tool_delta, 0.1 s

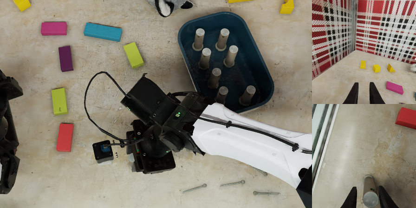R -46 794 185, -45 88 -13, -26 1 97, 31. L -343 703 367, -33 2 95, 94 -8 33, 16. Camera 853, 0 93 36, 100 0 0

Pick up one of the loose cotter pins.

R502497488501498501501 L467506490491479512499
